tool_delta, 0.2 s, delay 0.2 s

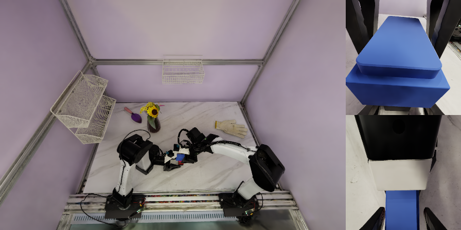R 67 807 341, -53 85 -3, 2 5 100, 51. L 41 867 335, 97 25 -1, 1 -7 -100, 51. Camera 890, 1 77 64, 100 -1 0

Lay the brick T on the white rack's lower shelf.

R508499487499502500501 L514497493500502505501
